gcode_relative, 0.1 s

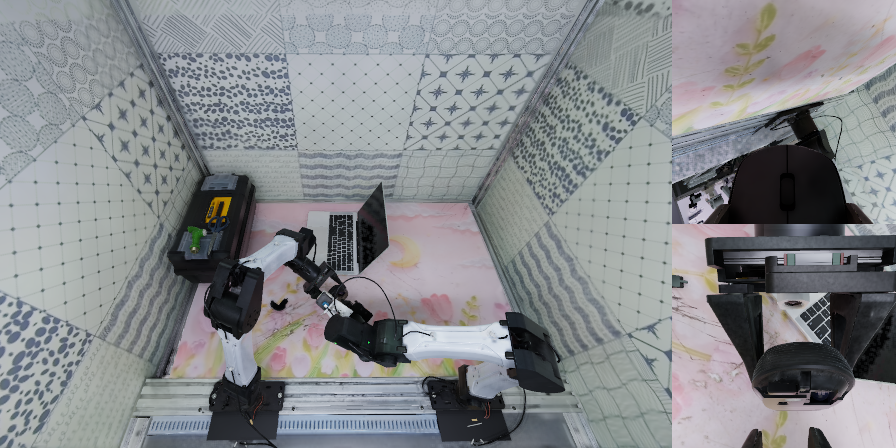R 195 43 159, 75 30 -59, 60 -67 43, 26. L 252 57 123, -40 -74 -55, 62 -65 44, 56. Camera -105 61 907, 63 -1 -78, -1 -100 0

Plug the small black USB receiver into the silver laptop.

T1 G91 G1 X0.0 Y0.0 Z0.0 A0.0 B0.0 C0.0 S25.8
T2 G91 G1 X0.0 Y0.0 Z0.0 A0.0 B0.0 C0.0 S14.9
